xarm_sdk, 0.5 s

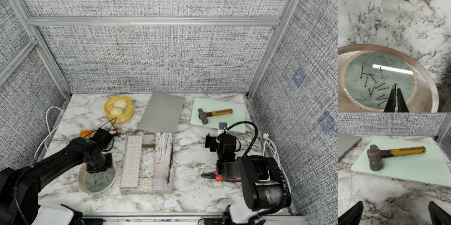R 386 -307 74, 90 -7 -42, -6 -100 5, 92. L 230 228 51, 13 3 -99, 19 -98 -1, 1. Camera -131 -64 872, 64 0 -77, 0 -100 0
right.set_servo_cartesian([385.6, -307.1, 74.2, 173.8, -64.9, 2.1])
right.set_gripper_position(850)
left.set_servo_cartesian([230.3, 228.3, 51.0, -179.5, -7.9, 11.0])
left.set_gripper_position(7)

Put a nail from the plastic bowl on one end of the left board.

left.set_servo_cartesian([185.8, 118.5, 85.7, -179.5, -7.7, 1.0])
left.set_gripper_position(0)
